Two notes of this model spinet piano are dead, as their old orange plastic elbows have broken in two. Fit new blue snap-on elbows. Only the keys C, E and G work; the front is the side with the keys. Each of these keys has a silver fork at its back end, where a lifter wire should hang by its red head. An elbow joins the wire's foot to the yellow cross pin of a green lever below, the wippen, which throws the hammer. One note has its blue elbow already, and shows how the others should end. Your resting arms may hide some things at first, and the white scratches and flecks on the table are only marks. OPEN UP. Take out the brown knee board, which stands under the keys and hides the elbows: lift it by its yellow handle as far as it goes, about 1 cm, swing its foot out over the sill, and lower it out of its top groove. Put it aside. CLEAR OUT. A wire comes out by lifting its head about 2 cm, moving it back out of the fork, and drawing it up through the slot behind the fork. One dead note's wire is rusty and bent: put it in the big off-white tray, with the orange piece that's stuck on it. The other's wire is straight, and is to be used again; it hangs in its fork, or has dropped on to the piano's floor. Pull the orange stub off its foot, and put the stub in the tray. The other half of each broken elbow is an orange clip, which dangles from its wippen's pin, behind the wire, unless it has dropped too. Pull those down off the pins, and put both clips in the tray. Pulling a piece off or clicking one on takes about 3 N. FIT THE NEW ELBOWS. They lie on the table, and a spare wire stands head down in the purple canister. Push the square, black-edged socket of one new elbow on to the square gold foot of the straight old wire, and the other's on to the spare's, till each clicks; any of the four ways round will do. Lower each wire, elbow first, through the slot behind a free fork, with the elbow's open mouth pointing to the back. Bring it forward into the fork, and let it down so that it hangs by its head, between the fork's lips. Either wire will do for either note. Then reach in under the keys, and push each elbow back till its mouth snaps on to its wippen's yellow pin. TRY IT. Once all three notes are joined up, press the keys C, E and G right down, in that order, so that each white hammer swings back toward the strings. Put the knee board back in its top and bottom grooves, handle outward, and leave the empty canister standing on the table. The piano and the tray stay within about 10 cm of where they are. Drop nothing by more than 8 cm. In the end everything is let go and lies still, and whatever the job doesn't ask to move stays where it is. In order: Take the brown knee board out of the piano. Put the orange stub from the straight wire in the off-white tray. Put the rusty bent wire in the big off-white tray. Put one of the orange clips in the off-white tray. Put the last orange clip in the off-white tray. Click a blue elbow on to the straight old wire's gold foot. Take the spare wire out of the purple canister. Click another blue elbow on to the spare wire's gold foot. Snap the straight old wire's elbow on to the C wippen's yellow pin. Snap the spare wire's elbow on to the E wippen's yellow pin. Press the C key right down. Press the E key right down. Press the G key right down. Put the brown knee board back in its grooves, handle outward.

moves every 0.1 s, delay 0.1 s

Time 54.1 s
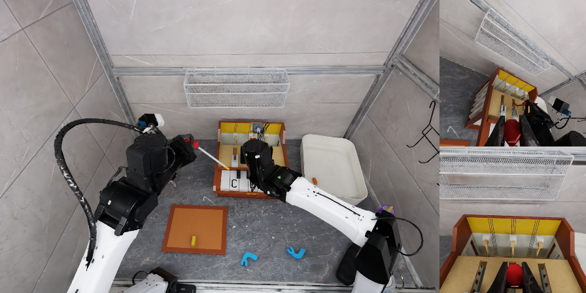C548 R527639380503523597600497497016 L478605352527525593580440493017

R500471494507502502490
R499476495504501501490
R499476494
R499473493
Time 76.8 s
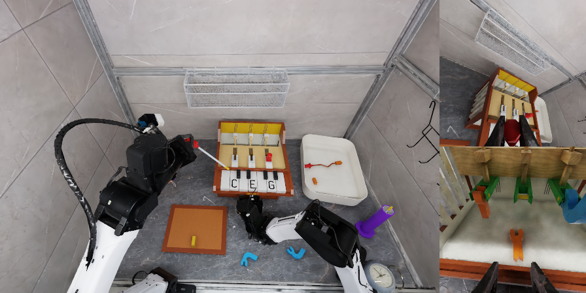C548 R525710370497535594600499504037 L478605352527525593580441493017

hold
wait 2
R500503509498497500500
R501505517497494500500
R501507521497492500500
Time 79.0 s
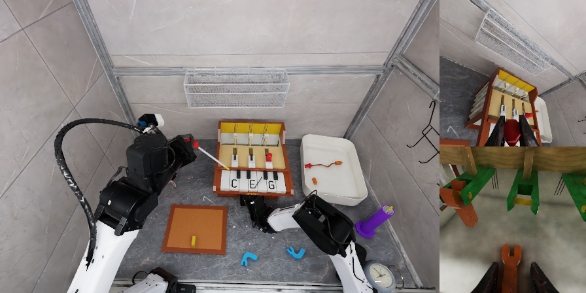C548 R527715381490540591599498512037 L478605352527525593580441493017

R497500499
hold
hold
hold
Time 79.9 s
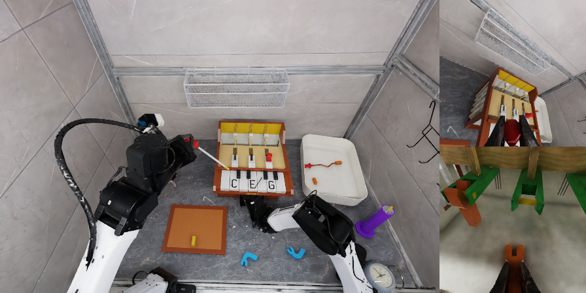C548 R526715381488540591599499514013 L478605352527525593580441493017

R500500500500500500488
R501500500500500500488
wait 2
R501492496502500500490
R501484492503500501490
R504482478504501501490
R507479465505501501490
R506478464505501501490
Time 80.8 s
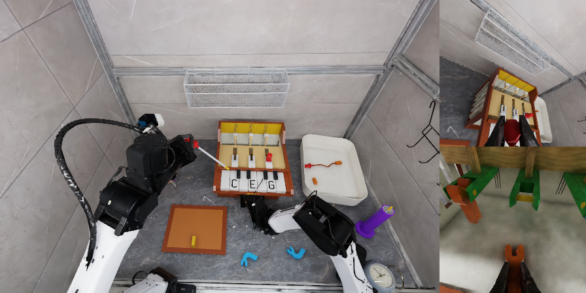C548 R527715378488538592599499513013 L478605352527525593580441493017

R505478458505501502490
R507474460507502504490
R514473465507504505490
R521467470509506509490
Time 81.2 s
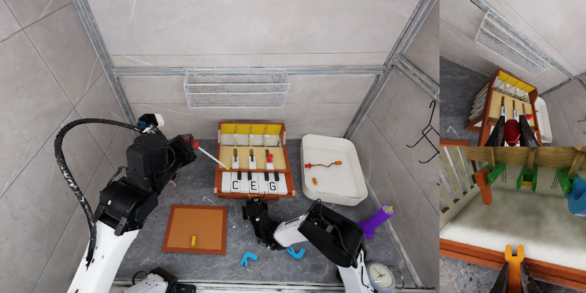C548 R528713364486537592598495517013 L478605352527525593580441493017

R525463472510507513490
R530462471511507515490
R521468481509506513490
R522468482509507514490
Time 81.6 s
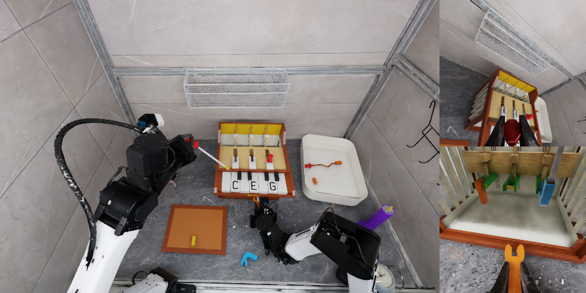C548 R535708354487531594599500514013 L478605352527525593580441493017

R525467481510507515490
R533466474510507516490
R526470481509506514490
R527469483509506515490
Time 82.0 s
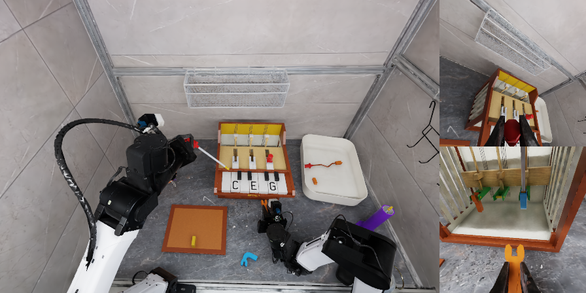C548 R542702348488524596599508511013 L478605352527525593580441493017

R530469482508507515490
R537470476508507515490
R528473482507506513490
R532478489505507512490
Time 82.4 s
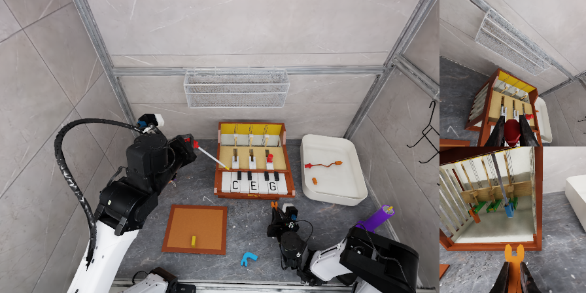C548 R550695342490516598598518507013 L478605352527525593580441493017

R538481494503507511490
R547482494501508510490
R536488496500506508490
R532497504496504504490
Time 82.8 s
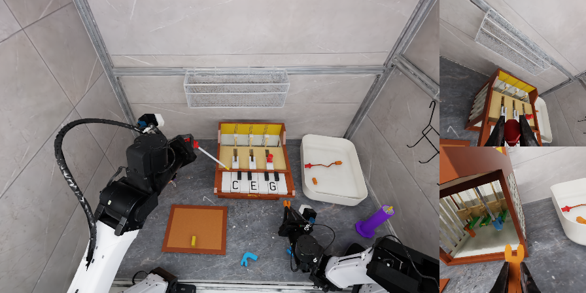C548 R561688340495510599596529502013 L478605352527525593580441493017

R532507511492503500490
R540509516489504498490
R528509509491501498490
R521513513489499497490
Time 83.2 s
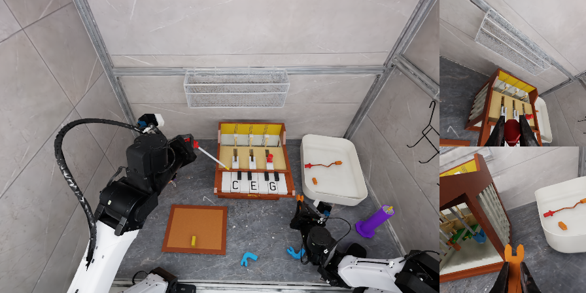C548 R573686344503514599595531493013 L478605352527525593580441493017

R520514519487499496490
R525511526486500496490
R518505520490500498490
R515507519490498497490
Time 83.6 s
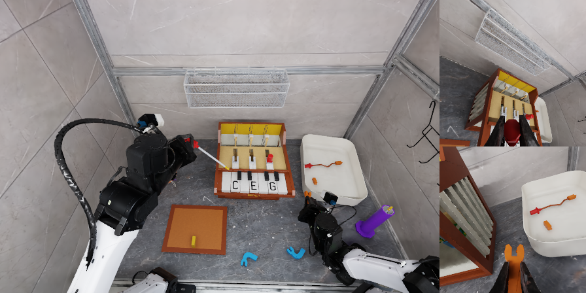C548 R583689351508525597595527486013 L478605352527525593580441493017

R518510521488498496490
R524509527487500496490
R519505521490500497490
R517506519490499497490
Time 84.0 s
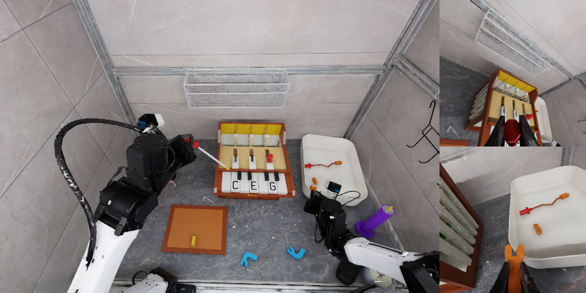C548 R591691359511534593595523480013 L478605352527525593580441493017

R520509520488499496490
R525509527487500495490
R521505520490500496490
R519505519490500496490
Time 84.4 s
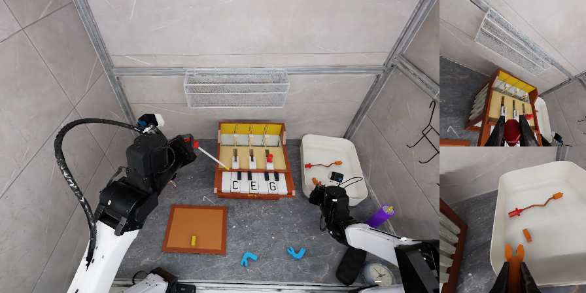C548 R598693367514543589595518476013 L478605352527525593580441493017

R521507520489500496490
R528507526488502496490
R523504519490502497490
R522505518490501496490
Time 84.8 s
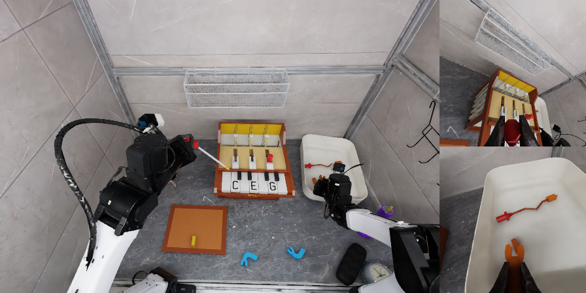C548 R606695375518551584595512472013 L478605352527525593580441493017

R523506519488501496490
R528507525487502496490
R523505517490502497490
R523508515489502497490
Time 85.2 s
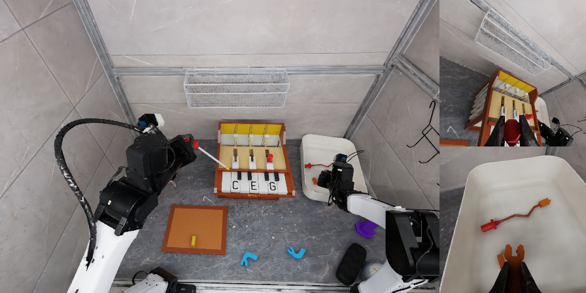C548 R614696384522558578595506469013 L478605352527525593580441493017

R523513516488501496490
R527513522487502496490
R523510515490502497490
R514514506492501498490
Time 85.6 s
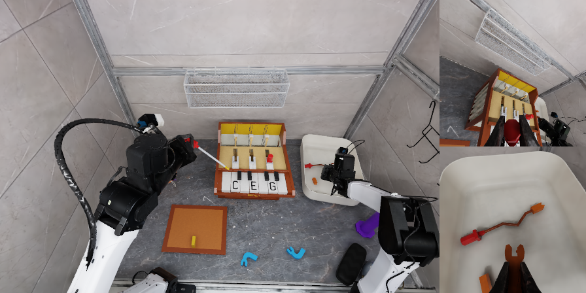C548 R622700392526565572594499466013 L478605352527525593580441493017

R507518499494500498490
R504520499496500499490
R504517500
R504511501499501499490
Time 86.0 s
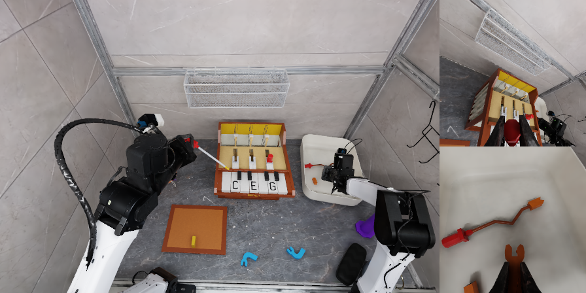C548 R624706393527569567594496466013 L478605352527525593580441493017

R505508501
R505507500
R505507500
R505508500
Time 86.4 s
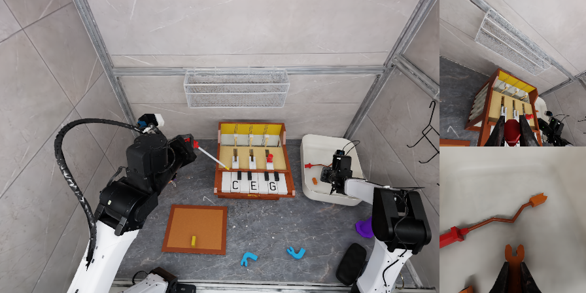C548 R624709393527569567594496467013 L478605352527525593580441493017

R505509499
R505507498
R504504497
R504503496
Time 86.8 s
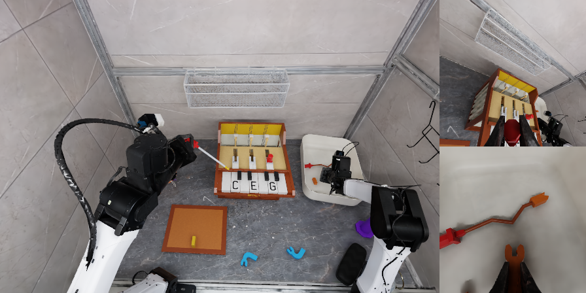C548 R625711394527569567594496466013 L478605352527525593580441493017

R503503496
R503503496
R503504495
R503503496
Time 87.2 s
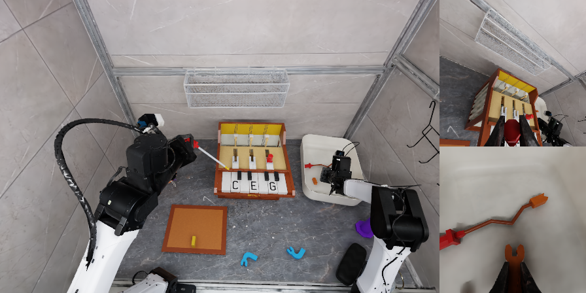C548 R625711394527568568594496466013 L478605352527525593580441493017

R502502497
hold
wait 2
R500499499500501500521
R500499500500501499521
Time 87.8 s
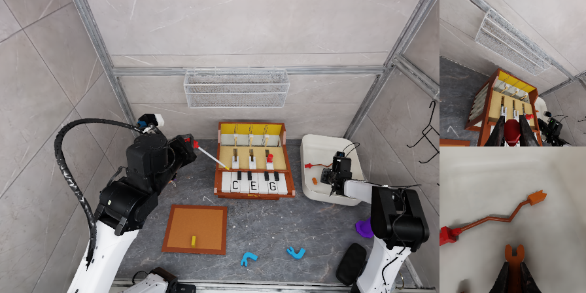C548 R625712393528569567594495466015 L478605352527525593580441493017

R500499500500501500517
hold
hold
hold
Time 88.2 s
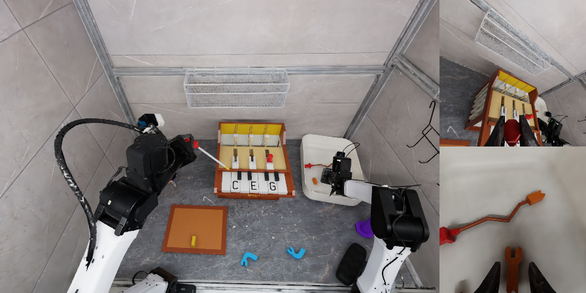C548 R626712393529569567594495465033 L478605352527525593580441493017

R497478497
R495456494499499501500
R484444481499498503500
R474433472500497505500
R467444467500496506500
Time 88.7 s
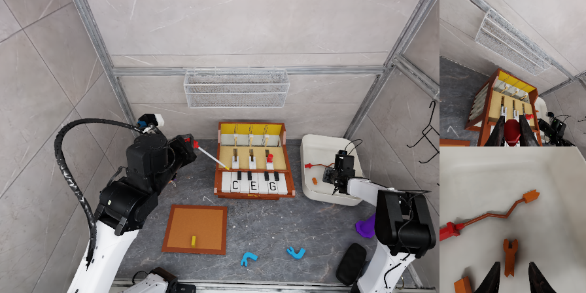C548 R625704389528571565594495465033 L478605352527525593580441493017

R464465463497495507500
R466486460493496508500
R466498459493495507500
R464498460495495507500
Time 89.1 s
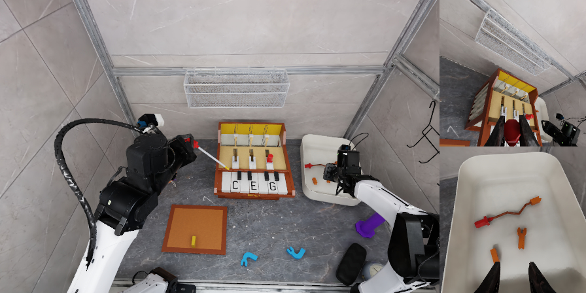C548 R615689381523571567595499469033 L478605352527525593580441493017

R463494462498495506500
R463496466502494505500
R463500468504494503500
R464505469505495502500
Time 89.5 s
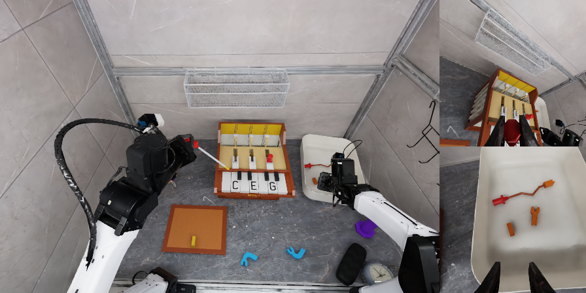C548 R603689369515573567597502476033 L478605352527525593580441493017

R466507475508496501500
R468506480511496500500
R470507483513497500500
R469507486514497500500
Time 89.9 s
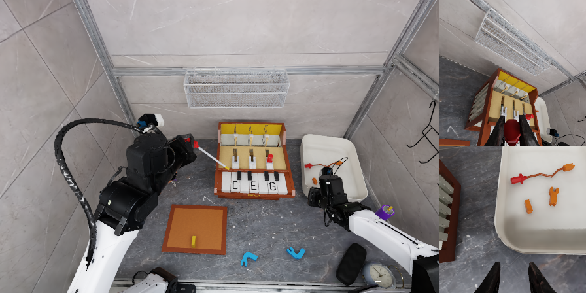C548 R591696358510571569599501484033 L478605352527525593580441493017

R469506488515497500500
R469505489516497500500
R468503491517498500500
R466501493517499501500
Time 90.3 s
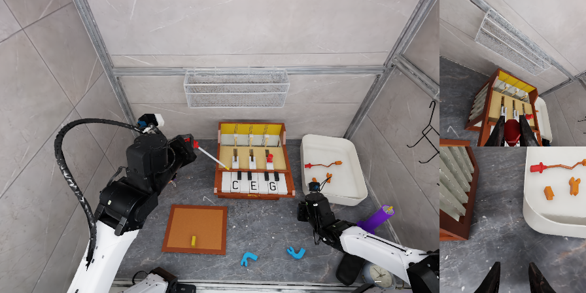C548 R581703350506565576600499492033 L478605352527525593580441493017

R465502495516500501500
R464502498515501501500
R463500501515501502500
R461498503514502502500
